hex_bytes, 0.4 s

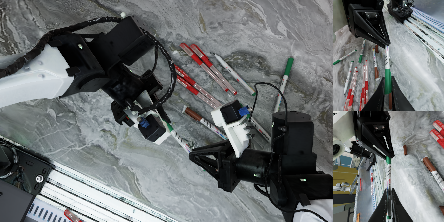R 59 654 10, -85 50 18, 53 73 43, 9. L -8 658 76, 60 64 -47, -74 23 -63, 12. Camera 746, 0 99 14, 100 0 0

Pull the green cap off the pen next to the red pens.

88E85C85E81187C726FFF6F283A7377DE91D8A5FFF
